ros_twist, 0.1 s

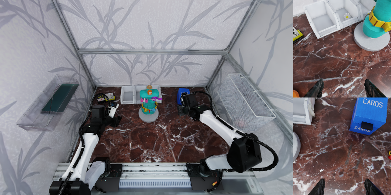R 360 -210 168, 61 0 -80, 9 -99 6, 56. L 289 249 193, 69 -32 -65, -42 -91 0, 56. Camera -120 57 887, 63 -1 -77, 0 -100 1

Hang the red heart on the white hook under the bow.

right_twist: {linear: {x: 0.035, y: -0.076, z: -0.028}, angular: {x: -0.03, y: 0.17, z: -0.03}}
right_gripper: {position: 0.056}
left_twist: {linear: {x: 0.000, y: 0.000, z: 0.000}, angular: {x: 0.00, y: 0.00, z: 0.00}}
left_gripper: {position: 0.056}
